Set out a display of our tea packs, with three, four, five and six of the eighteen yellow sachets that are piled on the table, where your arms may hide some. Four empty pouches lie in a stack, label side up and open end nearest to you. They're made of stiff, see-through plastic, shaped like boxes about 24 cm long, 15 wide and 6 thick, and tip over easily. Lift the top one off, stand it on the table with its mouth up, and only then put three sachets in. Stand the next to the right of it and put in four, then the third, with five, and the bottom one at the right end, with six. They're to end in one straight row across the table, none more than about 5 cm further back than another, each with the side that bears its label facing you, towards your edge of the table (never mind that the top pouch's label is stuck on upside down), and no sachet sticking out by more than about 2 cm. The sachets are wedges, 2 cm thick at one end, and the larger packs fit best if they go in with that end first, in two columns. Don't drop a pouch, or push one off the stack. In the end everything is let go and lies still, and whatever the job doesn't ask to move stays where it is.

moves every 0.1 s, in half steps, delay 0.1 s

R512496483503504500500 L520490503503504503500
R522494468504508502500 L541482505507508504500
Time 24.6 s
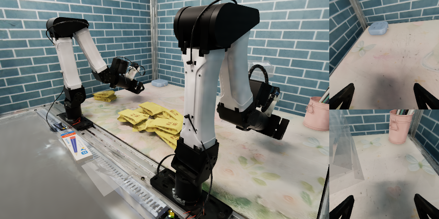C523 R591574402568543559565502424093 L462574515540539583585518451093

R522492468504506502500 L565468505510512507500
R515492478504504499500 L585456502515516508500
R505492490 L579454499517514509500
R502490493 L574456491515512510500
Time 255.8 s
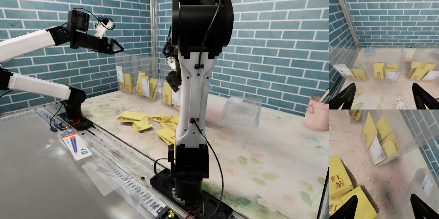C523 R520555442506574567585460536082 L447521485565526571574500433089

R497588448446458501500
R497588445446458501500
R499586443448458503500
R499588443446458504500
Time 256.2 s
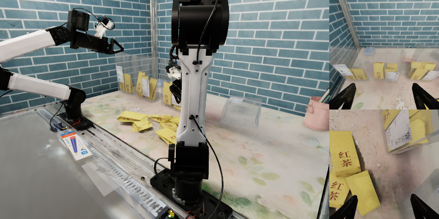C523 R521566436497587549576470558082 L447521485565526571574500433089

R497588445447460506500
R493566455460470507500
R491562462464478509500
R492556469470484509500
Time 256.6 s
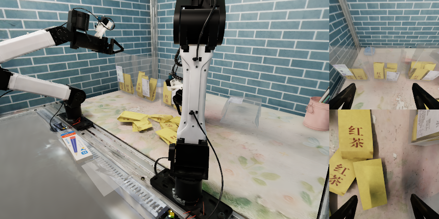C523 R522575432492594533567481572082 L447521485565526571574500433089

R495558474471488511500
R496546476476492509500
R496540479479496509500
R495534483481498509500
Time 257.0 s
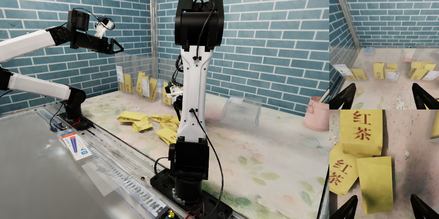C523 R522581430490596524563488576082 L447521485565526571574500433089

R495536483481498509500
R495538480481498509500
R495530483483498508500
R496528484484498509500
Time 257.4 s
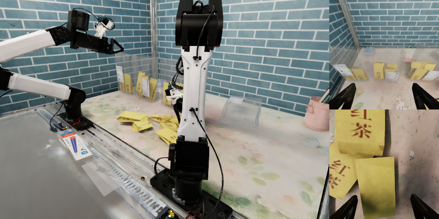C523 R522584430489597521563491577082 L447521485565526571574500433089

R496528484484498509500
R495532483483498508500
R495528483483500508500
R495524483486500508500
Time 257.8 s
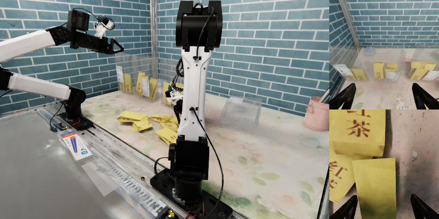C523 R522586430488597519563492577082 L447521485565526571574500433089

R495518483486500508500
R496516482487500507500
R496516482487500507500
R495518480486500508500
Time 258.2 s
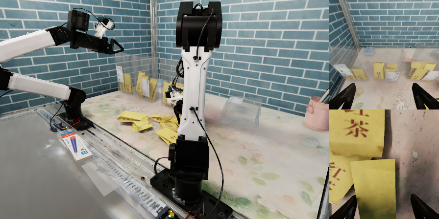C523 R522587430488598519563493577082 L447521485565526571574500433089

R495516483488500508500
R496510487491500505500
R497502491
R499500496
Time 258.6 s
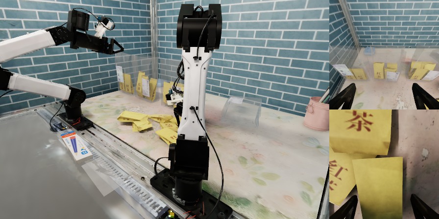C523 R522589428486598514564499577082 L447521485565526571574500433089

hold
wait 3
R500496500
R500492500
R500492500500500500460
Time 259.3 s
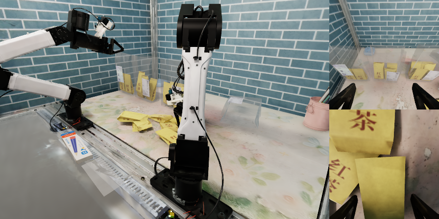C523 R521589428485598513563500577082 L447521485565526571574500433089

R501494501500500500460
R501494501501500499475
R500496500500500500490
R499498499500500500490
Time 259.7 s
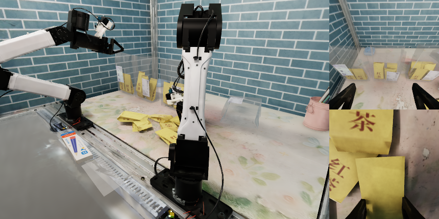C523 R521588428485598513563500577050 L447521485565526571574500433089

R500498500500500500490
R500476500507500499490
R500454500514500498490
R497424508527504497490
R494400514537508495490
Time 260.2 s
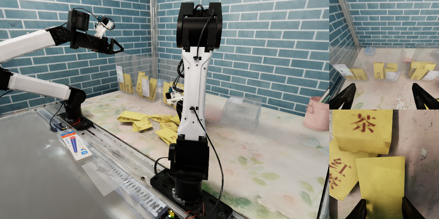C523 R522586428485598515563497577050 L447521485565526571574500433089

R489394524541516497490
R488400534545524498490
R483406541547528500490
R482408545548530501490
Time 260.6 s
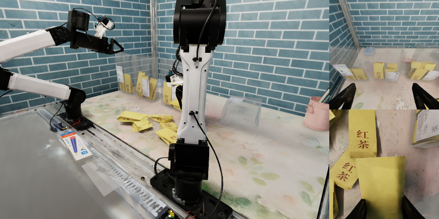C523 R521569431488593535568482571050 L447521485565526571574500433089

R484404550551534501490
R487400553554536502490
R487398553554536502490
R490396553555538500490
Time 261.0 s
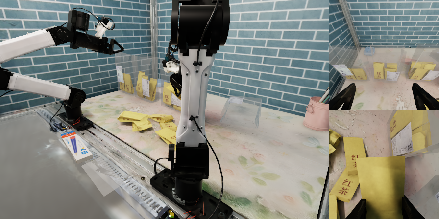C523 R516556437493583555576469557050 L447521485565526571574500433089

R491392555558538500490
R491392555558538500490
R493390554561540500490
R496386554562540502490
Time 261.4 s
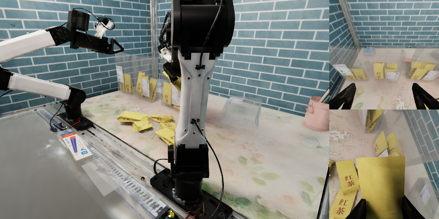C523 R512544444500569572582458540050 L447521485565526571574500433089

R497382552565540505490
R500378550568540508490
R500376550569540509490
R500378550570538510490
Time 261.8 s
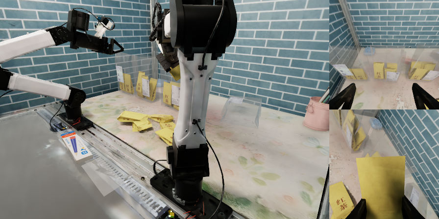C523 R509532451511551586585451518050 L447521485565526571574500433089

R501384548570538513490
R501390551569536515490
R504394551567536519490
R507390548570536522490
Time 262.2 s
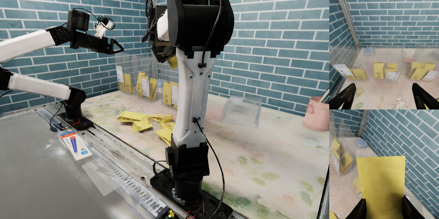C523 R506521459521529593587451496050 L447521485565526571574500433089

R511386547573538525490
R514384544573538528490
R516394543570540530490
R519404540568540532490
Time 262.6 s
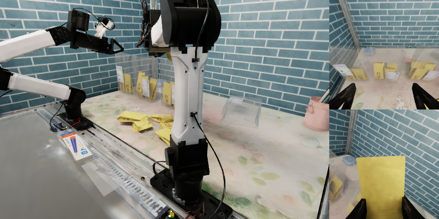C523 R506513469533509594588460473050 L447521485565526571574500433089

R522424537564542536490
R523440536561542539490
R525460532557544540490
R525476529555544541490
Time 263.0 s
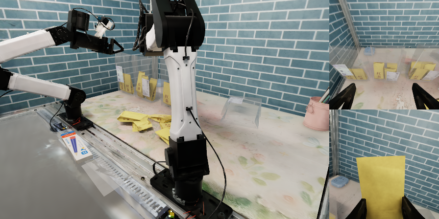C523 R508507479548493587584478451050 L447521485565526571574500433089

R522508520543540537490
R518530513535534531490
R514534500525526523490
R503530497519518518490
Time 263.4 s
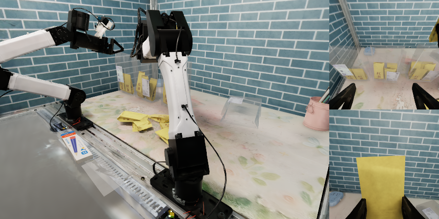C523 R510511486563489577577494436050 L447521485565526571574500433089

R493520496515510513490
R487512495514506512490
R485510495512504510490
R487508495511504509490
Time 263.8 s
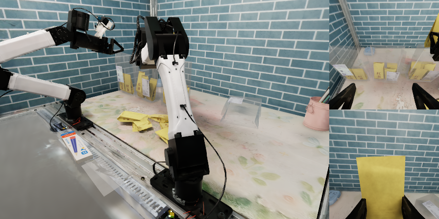C523 R510517487566490574574495433050 L447521485565526571574500433089

R489506497511504509490
R490506498510504507490
R490508498510504507490
R489510497510504507490
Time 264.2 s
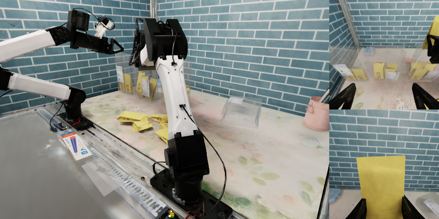C523 R509519488566491574574495433050 L447521485565526571574500433089

R489512497508504506490
R489506497510504507490
R492500494511504506490
R493494493513504507490
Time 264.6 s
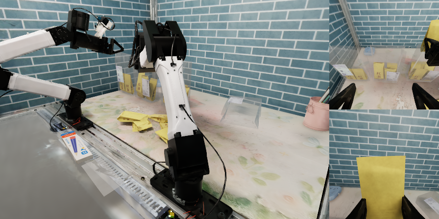C523 R508522489566492575574493433050 L447521485565526571574500433089

R496492493513504507490
R496492493513504507490
R496492493513504507490
R496492493511504506490
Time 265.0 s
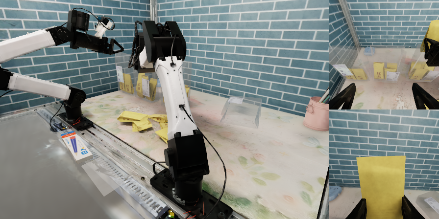C523 R508522489567492574574495433050 L447521485565526571574500433089

R497494494510502505490
R500496497506502503490
hold
hold
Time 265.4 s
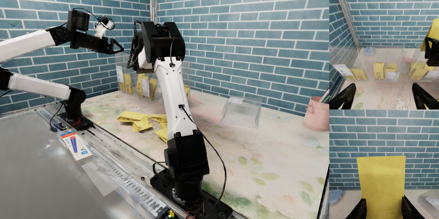C523 R507521488568490573573499432050 L447521485565526571574500433089

hold
hold
hold
R500502500499498499533
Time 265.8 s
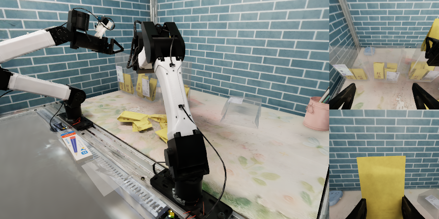C523 R508521488568490572573500431050 L447521485565526571574500433089

R500502500499498499533
R500502500499500499522
hold
hold
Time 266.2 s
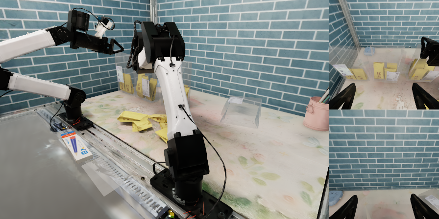C523 R508521488568490572573500431081 L447521485565526571574500433089

hold
R493484493
R486466485
R498458458507500507500
R513452432514502515500
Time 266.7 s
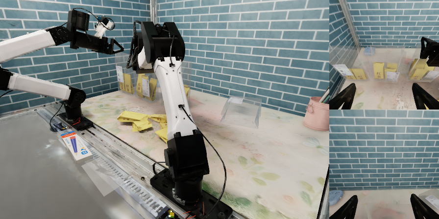C523 R507521487568490573573499432081 L447521485565526571574500433089

R523450429516504517500
R539454425525506523500
R547470422529506525500
R556492414529506528500
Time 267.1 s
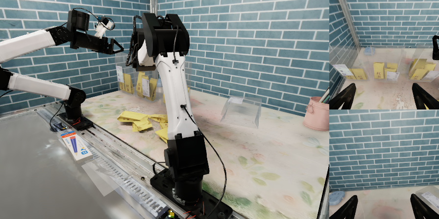C523 R509518477568491572573509432081 L447521485565526571574500433089

R544488436525504521500
R550484436528506523500
R557486432532506525500
R565498420532506528500
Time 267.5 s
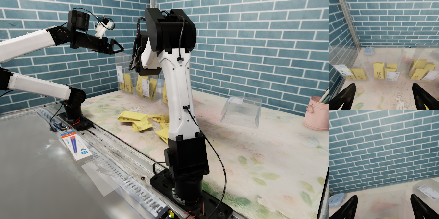C523 R515522468570492571571520432081 L447521485565526571574500433089

R551488438528506523500
R548490441529506525500
R548498438529506525500
R562514425529506528500
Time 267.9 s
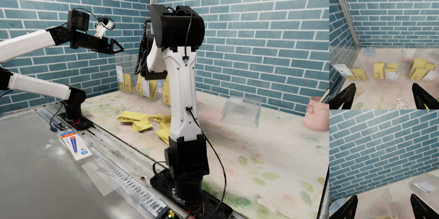C523 R521523460572492568567533433081 L447521485565526571574500433089

R550504442525506521500
R548502446528506521496
R545508443528504521500
R554522432528504523500
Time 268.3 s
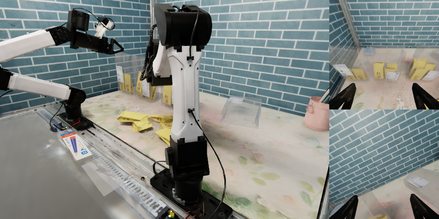C523 R529528452575493565561545434079 L447521485565526571574500433089

R544508447524504519500
R541504450526504519495
R540512446528502518495
R547526431526502519500
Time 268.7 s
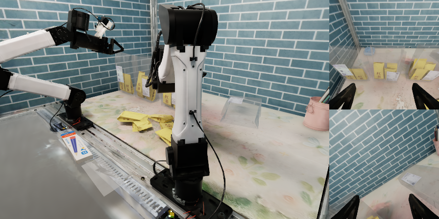C523 R537533443578495562554556438074 L447521485565526571574500433089

R538514447522504515500
R534508449525502515495
R534510446528502515495
R543524429526504516500
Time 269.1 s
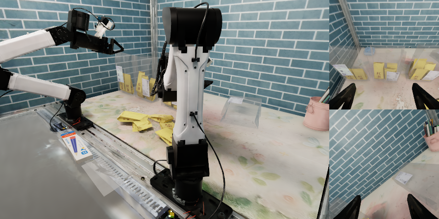C523 R542538435580495560549564440070 L447521485565526571574500433089

R534510446524504513500
R530508447527502513495
R531512443528502515495
R542524428528504515500
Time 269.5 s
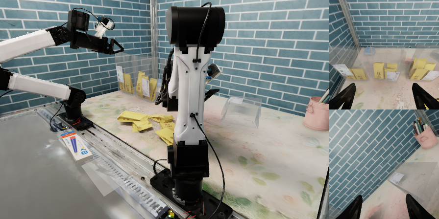C523 R548543427581496558543571445066 L447521485565526571574500433089

R531512446525504512500
R531512451528502515495
R537516452532502516495
R547530439532504519500
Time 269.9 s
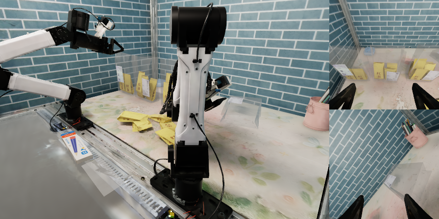C523 R554548418584496555536579451061 L447521485565526571574500433089

R553540460533502524495
R555548489533500526495
R551546507530498526500
R549546523529496528500
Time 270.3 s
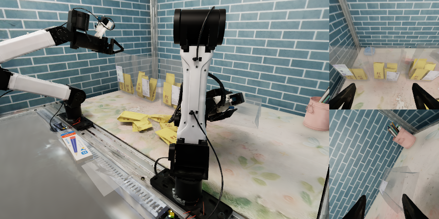C523 R565558411587501550523588459056 L447521485565526571574500433089

R550538535530496526500
R553542538528498526500
R535534528519496520500
R531536515518498519500
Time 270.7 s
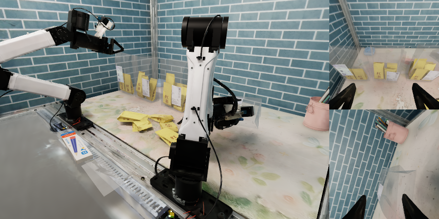C523 R573564415587504549513594470056 L447521485565526571574500433089

R529538508515500519500
R534542504512502519500
R530532502514502517500
R521526502511500514500
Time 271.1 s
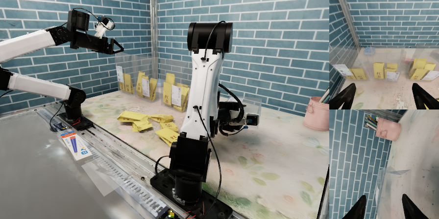C523 R578570417587509549504597476056 L447521485565526571574500433089

R514518500507500510500
R510518493504500510500
R509516489505502509500
R510518485504504510500
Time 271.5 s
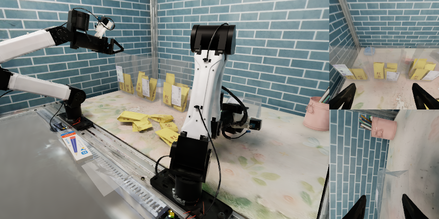C523 R580572417586510550499598482056 L447521485565526571574500433089

R509520480504504510500
R510518479504504510500
R508518479503504509500
R505516482500502506500
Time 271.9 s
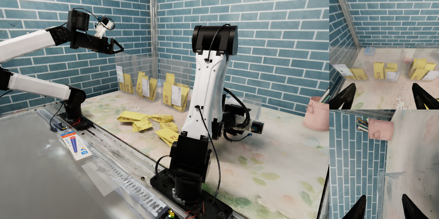C523 R581573416586511549495599485056 L447521485565526571574500433089

R500514486
R499510487
R500506489
R500504489
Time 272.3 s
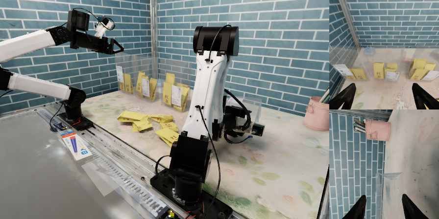C523 R581575415586513549493599485056 L447521485565526571574500433089

R502502490
R502500493
hold
hold
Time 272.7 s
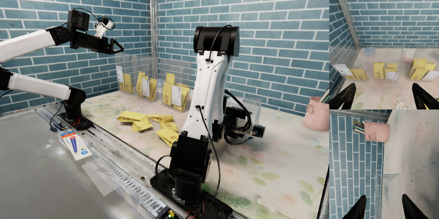C523 R582576414586514549493599485056 L447521485565526571574500433089

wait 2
R506494524503500500500
R513490546504500499500
R513490548
R516500546501502499500
R513516537
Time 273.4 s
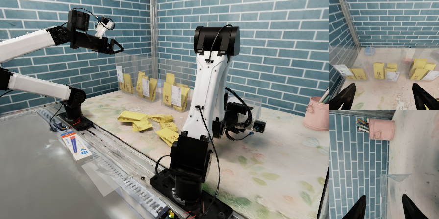C523 R584572419587509549495599490056 L447521485565526571574500433089

R513520540496502501500
R509516530
R506512524499502501500
R505512523
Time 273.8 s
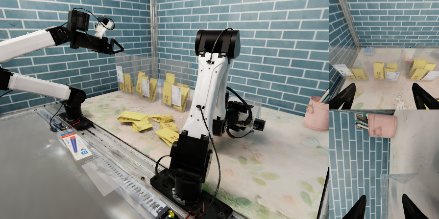C523 R586573424587508549495599491055 L447521485565526571574500433089

R506512524
R506512524
R504514521497502500500
R504514521
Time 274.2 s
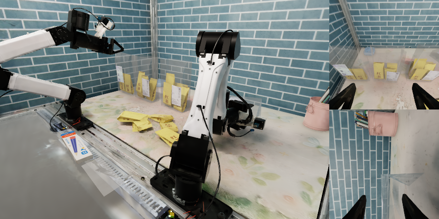C523 R588573426587508549496600492055 L447521485565526571574500433089

R502512520
R501506516
R500506511
R498510507
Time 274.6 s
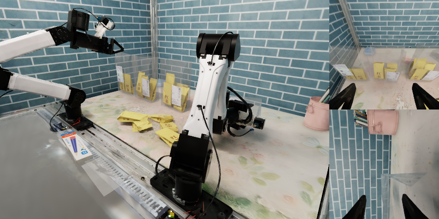C523 R588573428587507549496600493055 L447521485565526571574500433089

R498510507
R498510507
R498510507
R497510506
R499508501
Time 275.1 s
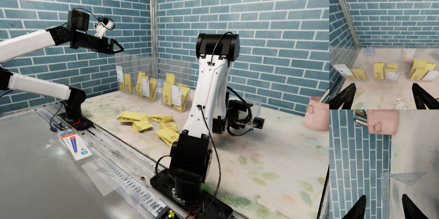C523 R588574429587507549496600492055 L447521485565526571574500433089

R500504500
hold
hold
hold
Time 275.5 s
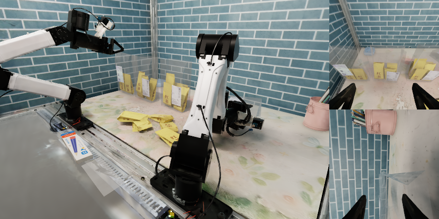C523 R588575429587509548495599491055 L447521485565526571574500433089

hold
R500500500500498500460
R500500500500498500460
R500500500500498500463
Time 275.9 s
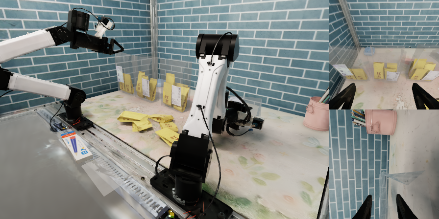C523 R588575429587509548495599491027 L447521485565526571574500433089

R500500500500498500484
hold
R497516497491498503500
R499516496491500503500
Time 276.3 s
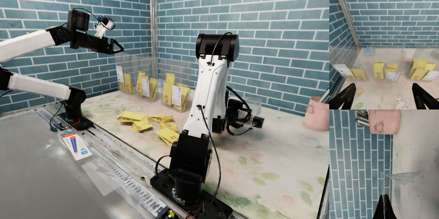C523 R589572430587506549497600495002 L447521485565526571574500433089

R499516496491500503500
R501494501491500503500
R504474507491500503500
R504434510499498499500
R504402510509498495500
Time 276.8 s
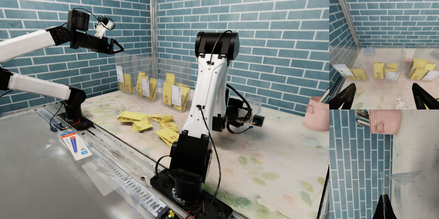C523 R589571430587507548496600492002 L447521485565526571574500433089

R497386520500488489500
R492372529493478481500
R486378535485468478500
R483388541479464475500
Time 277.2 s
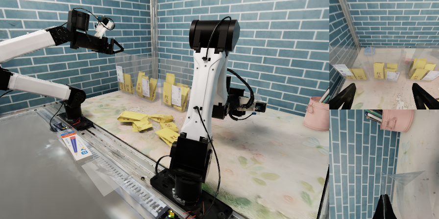C523 R587560432584509554500599484002 L447521485565526571574500433089

R482404539478462474500
R478410540477460472500
R474410536478460471500
R471402536481460468500
